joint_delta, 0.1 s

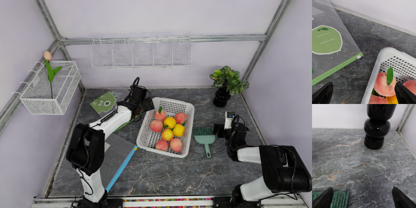R joints -2 87 21 42 1 -1, 382 -324 92, 91 -7 -40, -6 -100 4, 91. L joints -25 105 80 -21 -12 -33, 468 122 155, 69 -11 -72, 12 -96 27, 91. Camera -125 53 875, 64 -1 -77, -2 -100 -1

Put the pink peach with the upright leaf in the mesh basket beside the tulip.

L430632759208495373500
